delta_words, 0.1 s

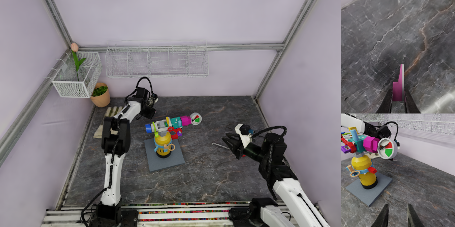R 248 638 387, -69 24 68, 70 0 71, 28. L -120 826 670, 25 87 42, 85 0 -52, 15. Camera 878, 0 77 63, 100 0 0

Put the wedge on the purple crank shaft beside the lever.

R close 1 L up 1 near 1 tipaway 0 close 15
